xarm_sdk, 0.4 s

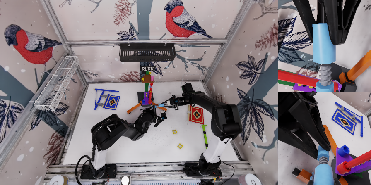R 365 -108 160, 6 91 -40, 86 16 49, 20. L 357 -40 137, 89 -44 -16, -33 -36 -87, 16. Camera -126 65 876, 65 -1 -76, -2 -100 -1
right.set_servo_cartesian([365.3, -108.0, 160.3, 129.5, -51.0, 143.8])
right.set_gripper_position(184)
left.set_servo_cartesian([357.3, -40.3, 137.3, -100.2, -27.5, -111.6])
left.set_gripper_position(151)

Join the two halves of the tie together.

right.set_servo_cartesian([365.4, -99.5, 157.0, 130.5, -50.9, 143.4])
right.set_gripper_position(0)
left.set_servo_cartesian([357.4, -39.8, 137.4, -100.1, -27.5, -111.5])
left.set_gripper_position(0)
